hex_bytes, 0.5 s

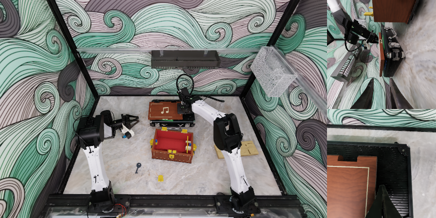R 131 790 673, -1 83 56, 100 -1 3, 0. L -171 787 590, 94 5 33, -5 100 -2, 33. Camera 871, 0 76 65, 100 0 0

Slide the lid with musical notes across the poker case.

80E768809800800800FFF800800800800800800A42
